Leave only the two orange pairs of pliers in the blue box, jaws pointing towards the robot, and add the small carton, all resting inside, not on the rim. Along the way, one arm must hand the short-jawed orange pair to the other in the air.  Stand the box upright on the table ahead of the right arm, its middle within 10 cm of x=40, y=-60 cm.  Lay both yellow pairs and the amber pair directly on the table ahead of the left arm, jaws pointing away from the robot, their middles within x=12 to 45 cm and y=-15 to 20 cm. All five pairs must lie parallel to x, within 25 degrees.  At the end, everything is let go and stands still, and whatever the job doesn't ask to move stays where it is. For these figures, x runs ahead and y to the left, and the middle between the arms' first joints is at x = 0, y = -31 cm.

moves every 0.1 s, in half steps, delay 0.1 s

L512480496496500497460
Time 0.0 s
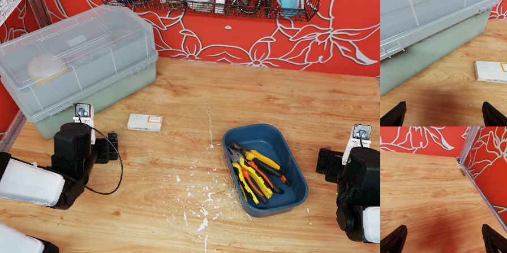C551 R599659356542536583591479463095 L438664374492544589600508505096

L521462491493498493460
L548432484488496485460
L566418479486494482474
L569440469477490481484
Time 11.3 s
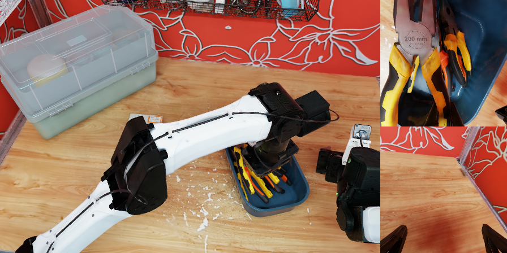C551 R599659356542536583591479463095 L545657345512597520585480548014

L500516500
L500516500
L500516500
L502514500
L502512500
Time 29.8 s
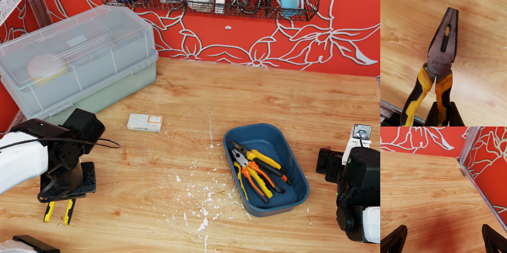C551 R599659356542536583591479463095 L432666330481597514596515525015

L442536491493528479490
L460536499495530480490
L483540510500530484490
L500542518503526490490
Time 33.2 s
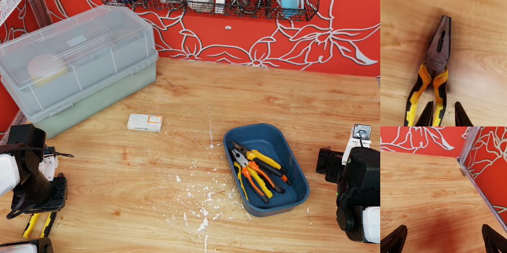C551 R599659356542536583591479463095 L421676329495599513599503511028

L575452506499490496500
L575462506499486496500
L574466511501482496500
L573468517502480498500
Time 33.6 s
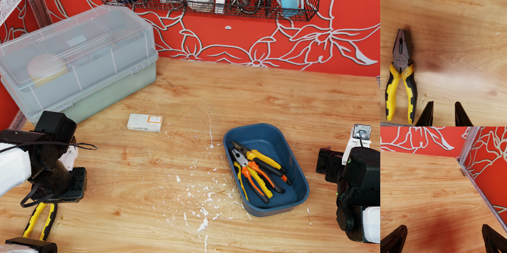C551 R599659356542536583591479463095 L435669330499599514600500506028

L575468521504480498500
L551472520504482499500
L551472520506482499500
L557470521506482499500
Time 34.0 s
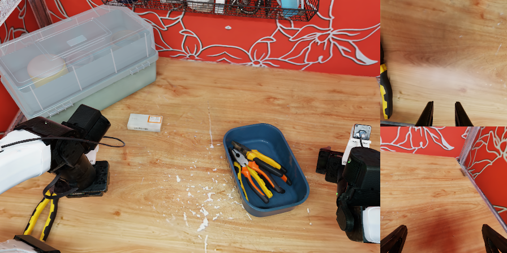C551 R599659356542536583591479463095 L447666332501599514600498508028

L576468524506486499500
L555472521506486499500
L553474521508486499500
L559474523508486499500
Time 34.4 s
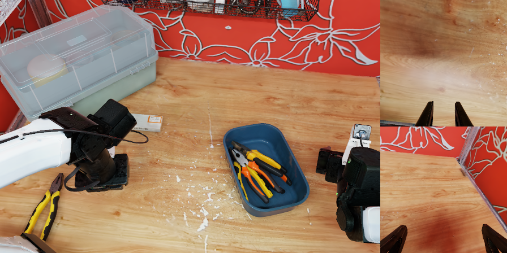C551 R599659356542536583591479463095 L457663334503599515599496510028

L578470526508488499500
L560476525508488499500
L557478523508488499500
L562480524508488499500
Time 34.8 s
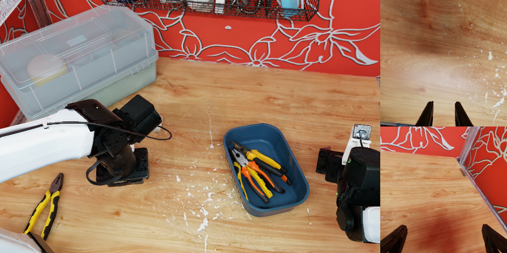C551 R599659356542536583591479463095 L468660337504599516599494512028

L580478528508490499500
L563480522508490499500
L561484522508490499500
L566486524510488499500
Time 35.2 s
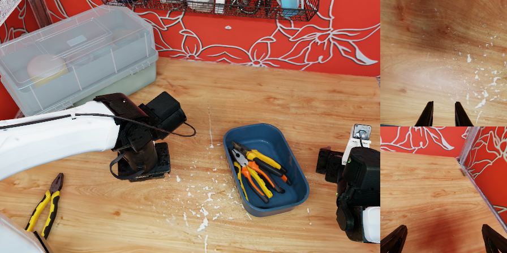C551 R599659356542536583591479463095 L479659339505598517599493513028

L582486530510490497500
L563488522508492499500
L564486524510490497500
L570486525510490497500
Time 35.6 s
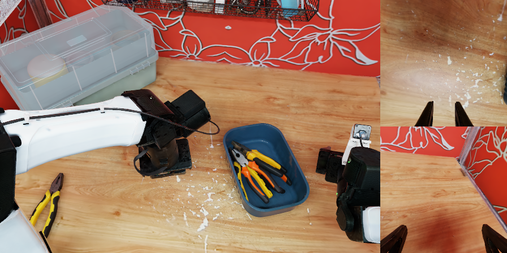C551 R599659356542536583591479463095 L490658341506598519599491515028

L584488527510490497500
L565492520508492499500
L563492518508492499500
L565490522508492499500
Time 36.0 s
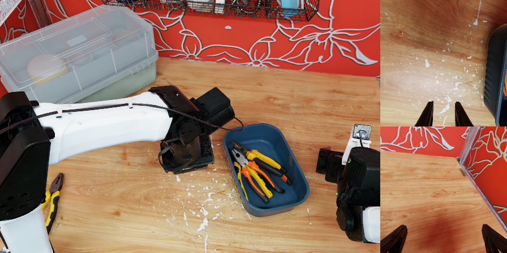C551 R599659356542536583591479463095 L502658344508597521598488516028

L578488526510492499500
L561494518508492499500
L548496512506492501500
L540494511506492501500
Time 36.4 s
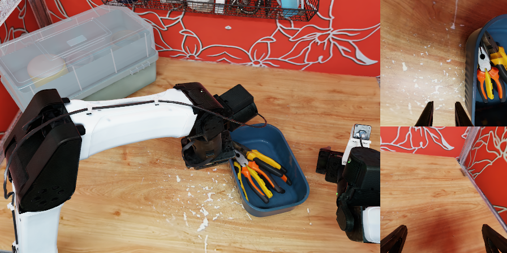C551 R599659356542536583591479463095 L514657347511597523597485517028

L542492513506494501500
L534496512506494503500
L527498509506494503500
L521498505504496503500
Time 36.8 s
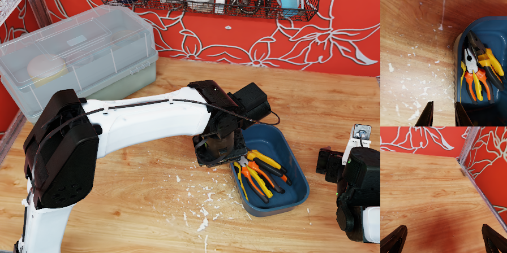C551 R599659356542536583591479463095 L520657349512596524597483518028

L517498506504496503500
L519496508504496503500
L519498506504496503500
L519498506504496503500
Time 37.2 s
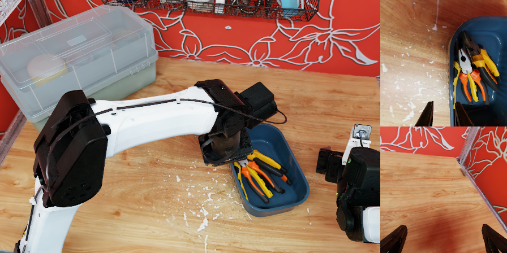C551 R599659356542536583591479463095 L523657350512596525597483519028

L512500502504496503500
L506498503504496503500
L502498504504496503500
L502498504505496505500
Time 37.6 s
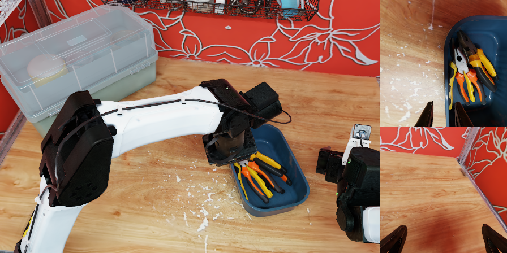C551 R599659356542536583591479463095 L525657350513596524597483519028

L502498504506496503500
L502498504506496503500
L502500502504496503500
hold
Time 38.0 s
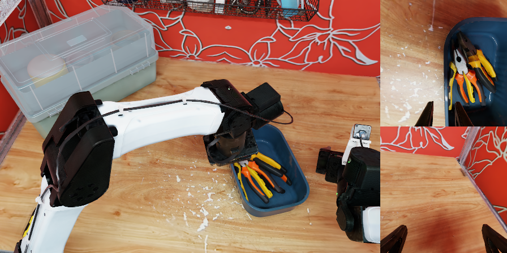C551 R599659356542536583591479463095 L525656350511596526597483519028

hold
hold
hold
hold
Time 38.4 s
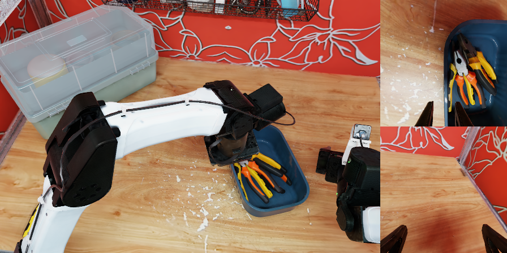C551 R599659356542536583591479463095 L525657350510596527597484521028

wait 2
L504516501
L508532501
L512550502
L512564500
L508554499
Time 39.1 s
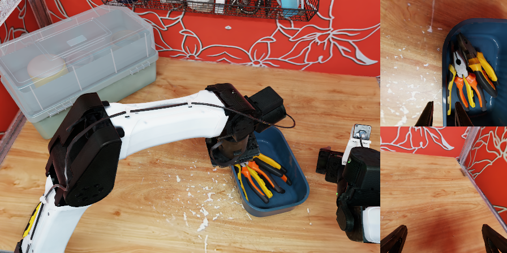C551 R599659356542536583591479463095 L526660351510596527597484520028

L508546501
L508538503
L508538501
L504534499
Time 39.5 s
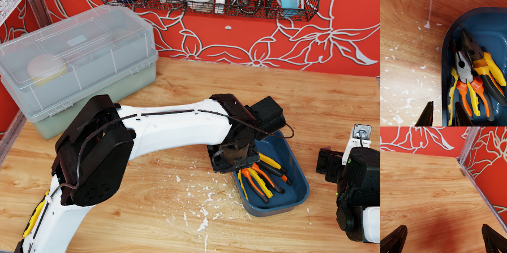C551 R599659356542536583591479463095 L527666351510596527597484520028

L504532499
L502530500
L502532500
L500534498
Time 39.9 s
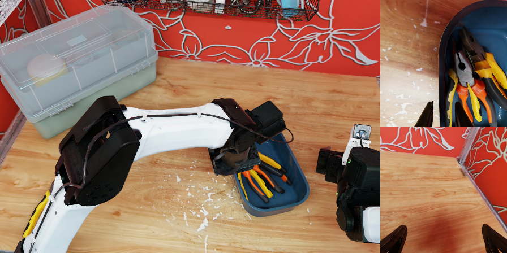C551 R599659356542536583591479463095 L528668351511596527597484520028

L500534498
L500530498
L498524498
L498520498
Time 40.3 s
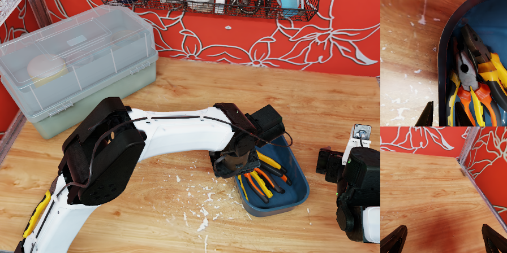C551 R599659356542536583591479463095 L529671351510596527597484520028

L496516497
L496516497
L494516497
L494516497
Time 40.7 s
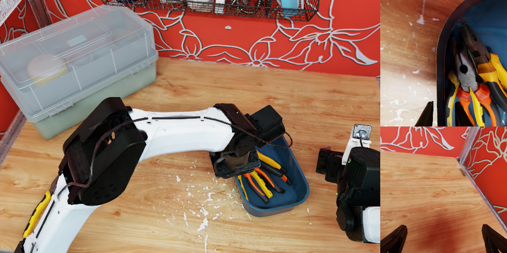C551 R599659356542536583591479463095 L529672351511596528596483520028

L496512497
L500506498
hold
hold
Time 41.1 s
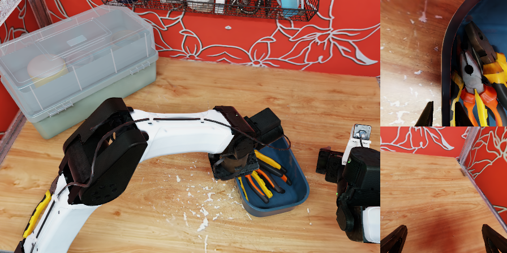C551 R599659356542536583591479463095 L528673351510596527597484520028

hold
hold
L498502500500500500472
L498502500500500500472
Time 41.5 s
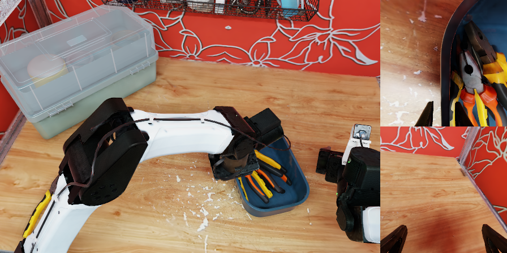C551 R599659356542536583591479463095 L528673351510596527597484520020

L498500500500500500489
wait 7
L498482498
L498464498
L489450493
L483436492
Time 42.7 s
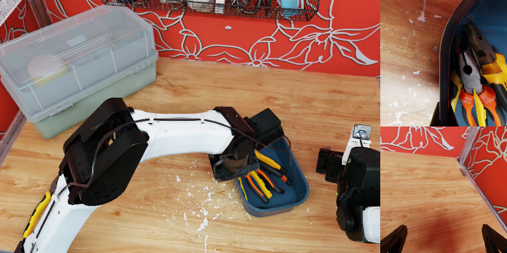C551 R599659356542536583591479463095 L528673351510596527596484521005

L459434483
L438430474
L425432467
L426432473505504495496
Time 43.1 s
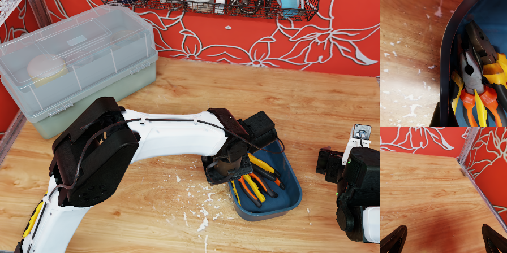C551 R599659356542536583591479463095 L522673347507596525597487521005

L435438480507502491496
L442440487508502487496
L468442500510502487496
L478450505510502485496
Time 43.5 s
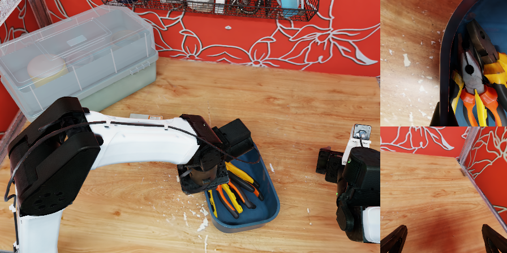C551 R599659356542536583591479463095 L508672340504597523597491520005

L487458508510502485496
L491458509510502485496
L498464512511502489496
L504470516511502489496
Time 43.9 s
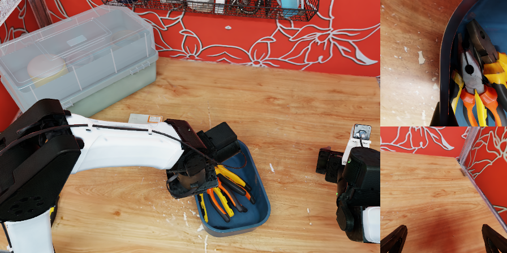C551 R599659356542536583591479463095 L503672339506597523597489520005

L504478516509500491496
L504476516509500491496
L506478515509502493496
L504484516509502495496
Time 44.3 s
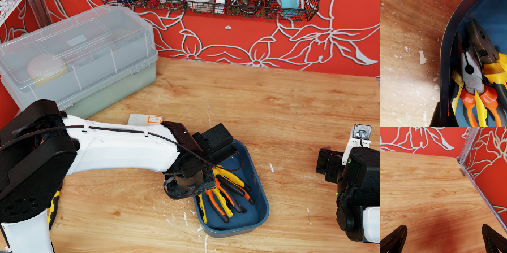C551 R599659356542536583591479463095 L503673338508597524597487520005

L506488515507502495496
L506494515508502497496
L506496515508500497496
L504496516508500497496
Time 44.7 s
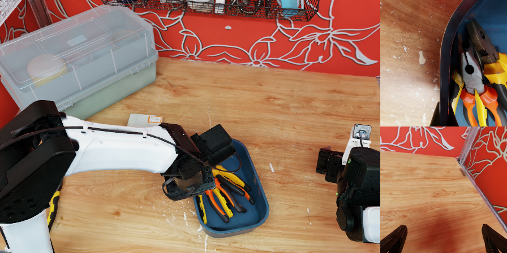C551 R599659356542536583591479463095 L503673338509597524597485520005

L504494516508500497496
L504494516506500497496
L504494516506500497496
L504494516506500499496
L504494516506500499496
L504494516506500497496
L504494514506502497496
L503494506506502499523
L502494498506500497523
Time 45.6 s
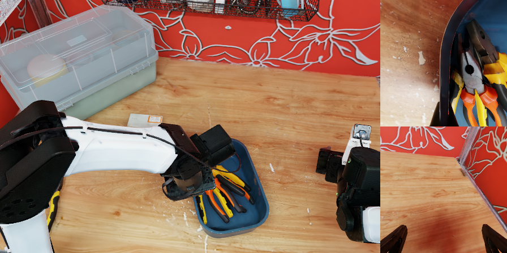C551 R599659356542536583591479463095 L503674339510596525597485520008

L498470496506504499517
L499444494504510498500
L501414496504514498500
L505394495503518496500
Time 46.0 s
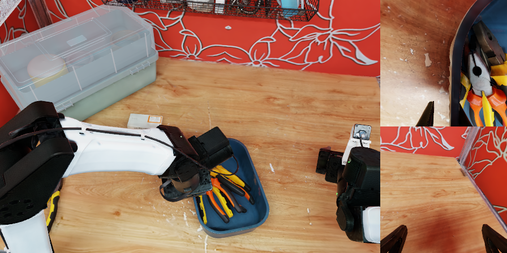C551 R599659356542536583591479463095 L501673338507596526598488518027

L515402494505524495500
L515422488504528499500
L512448484502538504500
L514458486503546506500
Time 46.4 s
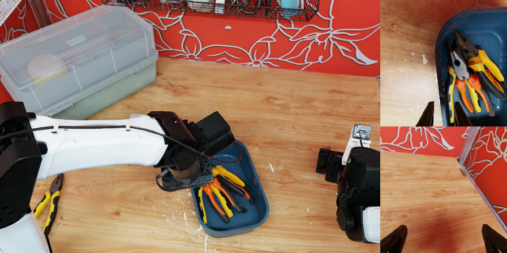C551 R599659356542536583591479463095 L502663339510595528599487508027

L519460488503554506500
L525458489504558503500
L530458486504560501500
L532462484504562501500
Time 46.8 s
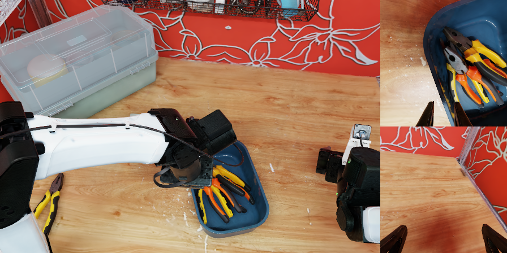C551 R599659356542536583591479463095 L502661338510596527599494485027

L534462483502562502500
L536462485502562502500
L536466485502562502500
L536472483502562502500
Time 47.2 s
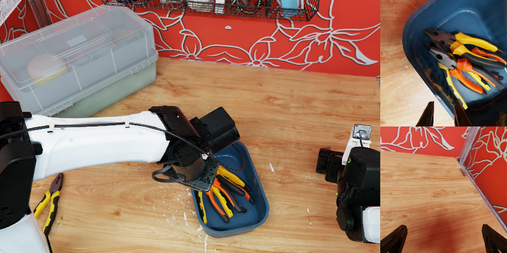C551 R599659356542536583591479463095 L505659337513596526591499458027

L536478481501562504500
L536480481501562504500
L538482481501562504500
L538482481501562504500
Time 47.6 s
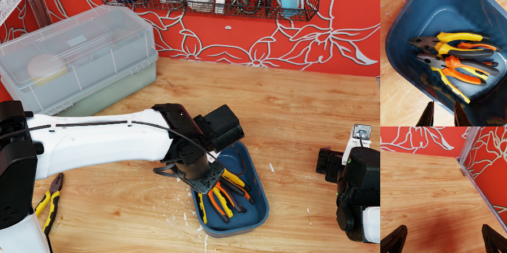C551 R599659356542536583591479463095 L507658336515596524576504435027

L538482481501562504500
L538482481501562504500
L538482481501562504500
L538484481501562504500
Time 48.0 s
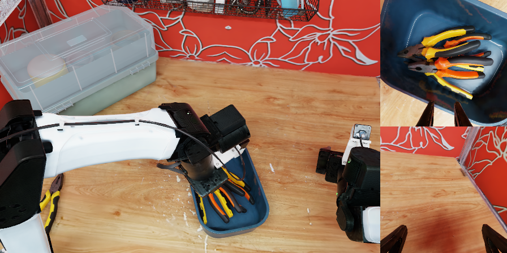C551 R599659356542536583591479463095 L510658335516596521554509417027

L538484481501562504500
L536486479501562504500
L536486479500562502500
L536486479498562502500
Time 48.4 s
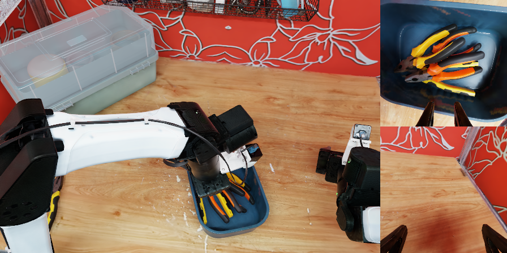C551 R599659356542536583591479463095 L513658334516597519529514405027

L536486479498562502500
L538486479499562504500
L535488477499562504500
L535488477499562504500
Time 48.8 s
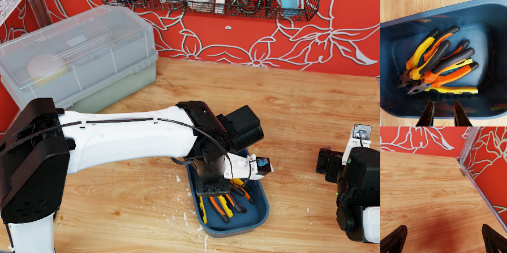C551 R599659356542536583591479463095 L516659334515598516501516401027

L533490476499562504500
L533490476499562504500
L533490476496562502500
L533490476496562502500
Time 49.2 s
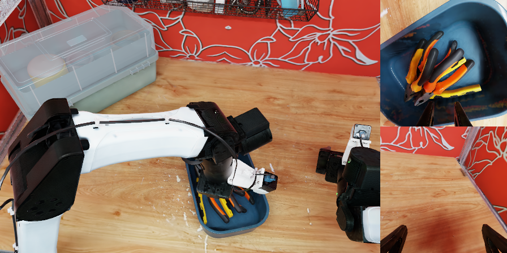C551 R599659356542536583591479463095 L519660332513598514472517406027

L533492478497562504500
L533492476497562504500
L533494474497562504500
L529492474497562504500
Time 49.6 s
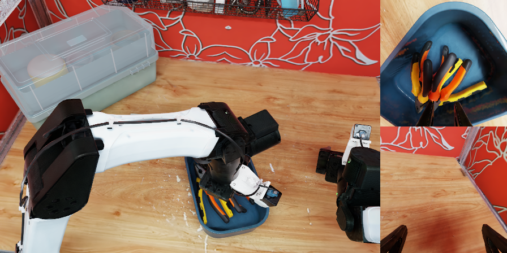C551 R599659356542536583591479463095 L522661332512599512446516417027

L529492474497560504500
L529492474497560504500
L525492475494546503500
L523492475494544503500
